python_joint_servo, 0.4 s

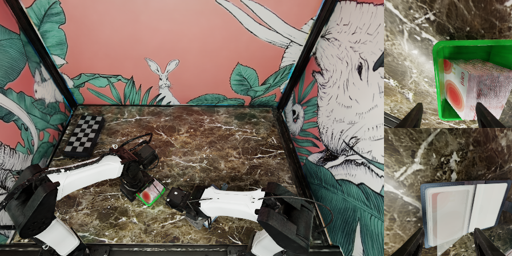R joints 64 87 45 -49 19 14, 149 -124 43, 29 -16 -95, 71 -63 32, 61. L joints -40 94 62 -56 -1 -90, 215 117 71, 2 -2 -100, 75 -66 3, 65. Camera -128 -75 881, 63 -1 -77, 0 -100 1
right.servo_j([1.116, 1.510, 0.788, -0.849, 0.334, 0.246])
right.gripper.move(0.061)
left.servo_j([-0.697, 1.649, 1.076, -0.972, -0.011, -1.569])
left.gripper.move(0.065)

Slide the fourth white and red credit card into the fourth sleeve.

right.servo_j([1.117, 1.510, 0.788, -0.839, 0.365, 0.273])
right.gripper.move(0.062)
left.servo_j([-0.693, 1.682, 1.070, -0.966, -0.007, -1.566])
left.gripper.move(0.066)
